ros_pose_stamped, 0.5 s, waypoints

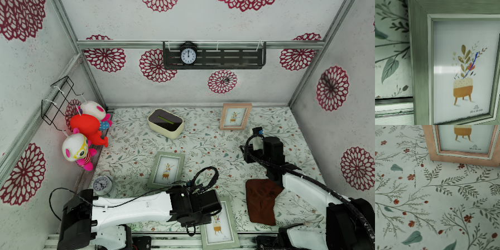R 369 -207 139, 80 26 -54, 23 -96 -12, 43. L 79 16 112, 13 -27 -95, 10 -95 28, 44. Camera -124 59 886, 64 0 -77, 0 -100 -1
right_pose: {position: {x: 0.3688, y: -0.2067, z: 0.1386}, orientation: {x: -0.875, y: -0.075, z: -0.465, w: 0.110}}
right_gripper: {position: 0.0431}
left_pose: {position: {x: 0.0795, y: 0.0159, z: 0.1124}, orientation: {x: 0.987, y: 0.058, z: 0.057, w: 0.140}}
left_gripper: {position: 0.0438}

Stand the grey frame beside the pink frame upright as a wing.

right_pose: {position: {x: 0.1654, y: -0.1532, z: 0.1137}, orientation: {x: -0.979, y: -0.044, z: -0.142, w: 0.137}}
right_gripper: {position: 0.0435}
left_pose: {position: {x: 0.0795, y: 0.0159, z: 0.1122}, orientation: {x: 0.987, y: 0.059, z: 0.057, w: 0.140}}
left_gripper: {position: 0.0443}
